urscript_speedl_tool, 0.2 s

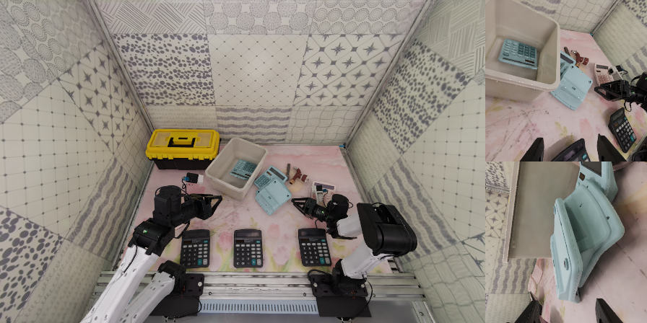R 240 810 423, -80 25 55, 37 92 11, 48. L -102 622 343, 65 42 64, 75 -49 -44, 46. Camera 883, 0 77 64, 100 0 0

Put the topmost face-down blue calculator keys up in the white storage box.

speedl(in_tool([-0.003, 0.019, 0.060, 0.02, 0.00, -0.04]), a=5) # right
rq_move(122) # right
speedl(in_tool([0.042, 0.076, 0.141, -0.37, 0.52, -0.90]), a=5) # left
rq_move(123) # left
